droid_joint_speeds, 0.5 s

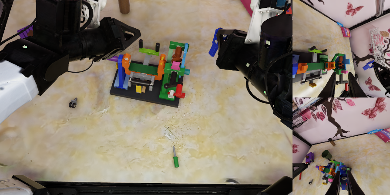R joints 31 63 61 -24 13 30, 325 -148 300, 87 25 -42, 10 -93 -35, 16. L joints -26 82 67 -16 27 -48, 356 53 257, 51 -73 -46, -16 -60 78, 25. Camera -2 12 712, 41 1 -91, 1 -100 -1

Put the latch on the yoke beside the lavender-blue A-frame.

[0.04, 0.15, -0.20, 0.64, 0.15, 1.26, 1.00, -0.24, 0.08, 0.08, 0.22, -0.25, -0.60, 0.71]
